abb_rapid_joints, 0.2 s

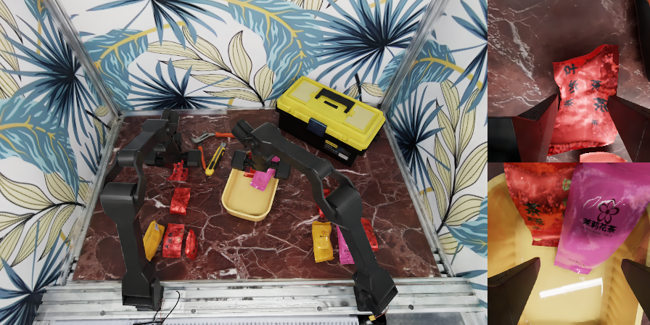R joints 40 133 117 -68 8 54, 380 -19 68, 17 -5 -98, -26 -97 0, 81. L joints -3 121 92 -55 0 0, 425 279 38, 11 -1 -99, -6 -100 0, 46. Camera -109 24 869, 55 2 -83, 0 -100 -2
T_ROB_R: MoveAbsJ [39.8,132.7,116.9,-68.3,8.2,54.4], vmax, fine, tool0;
T_ROB_R: g_MoveTo 81.0;
T_ROB_L: MoveAbsJ [-3.4,121.1,92.3,-54.9,0.0,-0.1], vmax, fine, tool0;
T_ROB_L: g_MoveTo 45.6;

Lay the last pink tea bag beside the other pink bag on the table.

T_ROB_R: MoveAbsJ [39.8,132.9,115.9,-67.2,8.2,54.6], vmax, fine, tool0;
T_ROB_R: g_MoveTo 80.9;
T_ROB_L: MoveAbsJ [-3.5,121.2,92.0,-54.5,-0.3,0.1], vmax, fine, tool0;
T_ROB_L: g_MoveTo 2.3;
